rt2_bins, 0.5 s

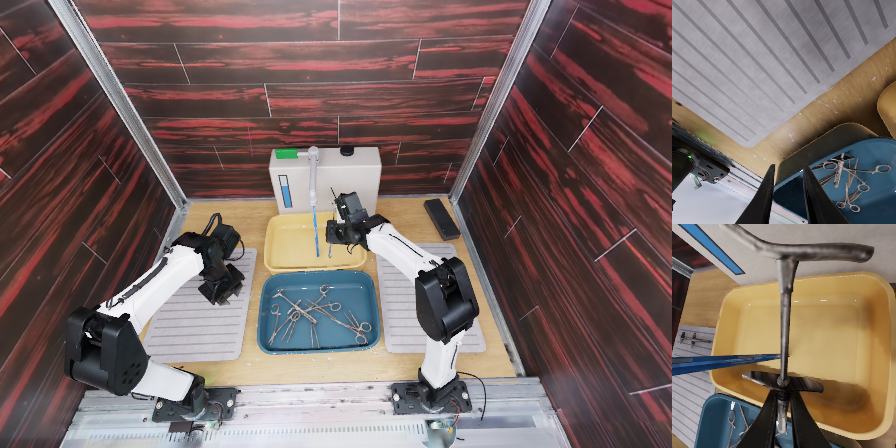R 431 -59 166, 53 39 -76, 14 -92 -37, 12. L 240 231 133, -2 -1 -100, 75 -66 -1, 26. Camera -125 -57 894, 63 -1 -77, -3 -100 0

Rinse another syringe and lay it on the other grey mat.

0 149 134 131 149 123 111 255 128 128 128 128 128 129 182
